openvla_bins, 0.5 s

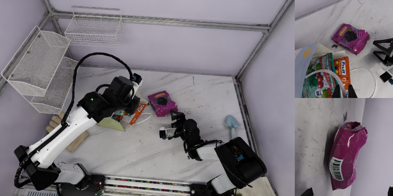R 138 113 958, -38 -50 78, -14 -80 -58, 92. L -54 8 756, 38 -7 92, 83 48 -30, 7. Camera 942, 2 -55 -84

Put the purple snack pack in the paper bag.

110 120 166 128 130 128 255 128 128 128 128 128 128 9
